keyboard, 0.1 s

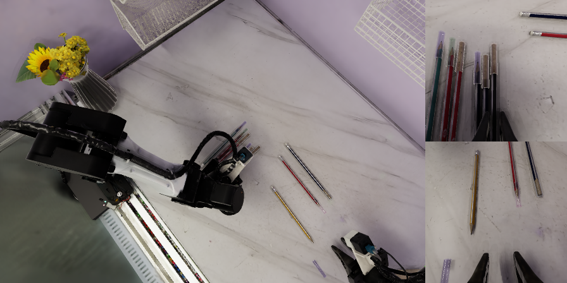R 327 741 -50, -40 71 58, 83 1 56, 28. L 63 759 153, 51 72 47, 66 2 -75, 8. Camera 779, 0 96 30, 100 0 0

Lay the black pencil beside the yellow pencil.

L> a1 s1 x1
